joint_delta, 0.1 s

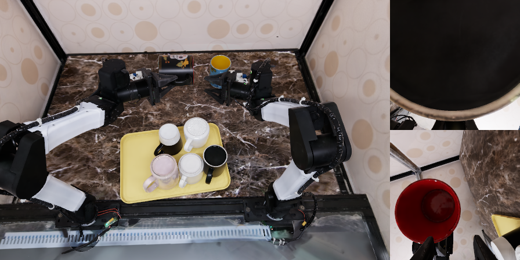R joints 10 93 46 31 -53 92, 384 -101 187, 43 89 -17, -32 -3 -95, 46. L joints -27 87 53 21 38 -102, 350 14 247, 41 -90 -17, 37 0 93, 15. Camera -167 -45 821, 51 -1 -86, -3 -100 -1

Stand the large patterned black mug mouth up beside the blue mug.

R500503502495502499501 L500494495499499495485
